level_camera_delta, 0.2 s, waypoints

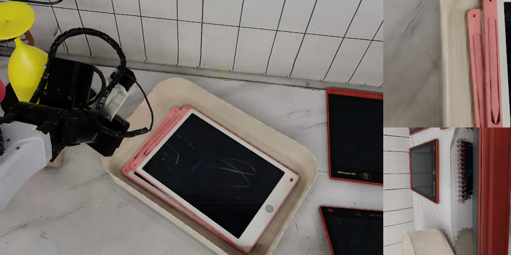R 268 663 112, 36 50 79, -6 86 -51, 35. L -133 690 402, 35 82 45, 81 -2 -59, 3. Camera 766, 1 86 51, 100 -1 0

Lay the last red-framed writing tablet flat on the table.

R497520499493497502501 L500500500500500500497
